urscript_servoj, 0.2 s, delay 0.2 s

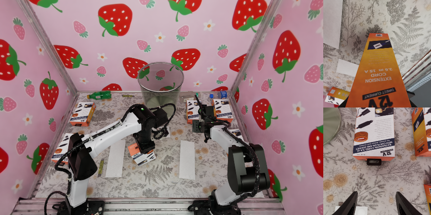R joints 5 91 54 -18 4 6, 393 -279 99, 58 -2 -81, -4 -100 -1, 61. L joints -52 116 112 -91 -3 13, 229 25 168, -2 10 -99, -91 -42 -2, 50. Camera -116 -57 885, 63 0 -77, -1 -100 0
servoj([0.0906, 1.5858, 0.9459, -0.3192, 0.0771, 0.1127]) # right
rq_move(90) # right
servoj([-0.9077, 2.0295, 1.9582, -1.5944, -0.0466, 0.2309]) # left
rq_move(122) # left

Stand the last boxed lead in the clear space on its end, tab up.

rq_move(89) # right
servoj([-0.9079, 2.1188, 1.9658, -1.6021, -0.0476, 0.2302]) # left
rq_move(155) # left
